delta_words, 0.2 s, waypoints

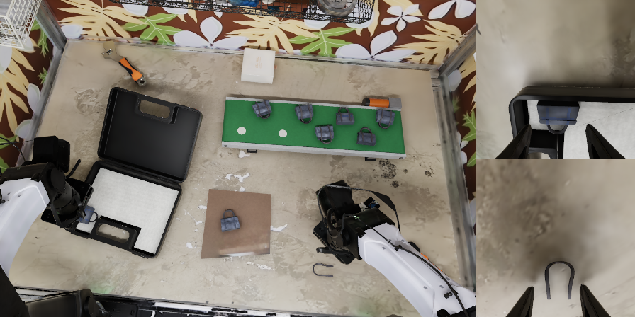R 237 852 132, 8 99 9, 67 1 -74, 47. L -362 822 193, -11 99 1, 27 2 96, 55. Camera 875, 1 93 37, 100 -1 0

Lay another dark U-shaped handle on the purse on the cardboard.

R right 3 down 9 near 1 tipright 2 close 1 L right 1 near 1 tipright 1 close 1
